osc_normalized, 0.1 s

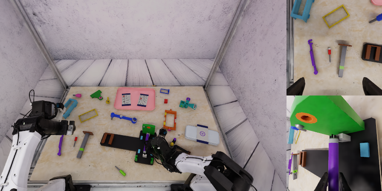R 235 -89 55, 64 48 -61, -12 -71 -69, 16. L 249 333 212, 45 0 -89, 0 -100 -1, 90. Camera -133 -67 892, 66 0 -75, 0 -100 0

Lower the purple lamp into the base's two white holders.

[-0.001, 0.001, -0.003, 0.000, 0.000, 0.000, 0.71, 0.000, 0.000, 0.000, 0.000, 0.000, 0.000, -1.00]
